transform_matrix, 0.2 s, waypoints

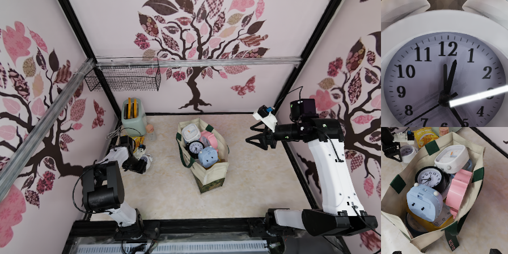R 267 -187 379, 38 73 -57, 86 -51 -7, 70. L 290 347 46, 12 -6 -99, -30 -95 2, 64. Camera -116 60 891, 64 -1 -77, -2 -100 -1
right matrix: 0.345 0.859 0.380 0.267 0.465 -0.507 0.725 -0.187 0.815 -0.073 -0.574 0.379; gripper: 0.070
left matrix: 0.946 -0.302 0.122 0.290 -0.297 -0.953 -0.055 0.347 0.133 0.016 -0.991 0.046; gripper: 0.064

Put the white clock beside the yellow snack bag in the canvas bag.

right matrix: 0.344 0.860 0.377 0.267 0.467 -0.505 0.726 -0.187 0.814 -0.074 -0.576 0.379
left matrix: 0.959 -0.217 0.180 0.289 -0.210 -0.976 -0.058 0.327 0.189 0.018 -0.982 0.116; gripper: 0.040
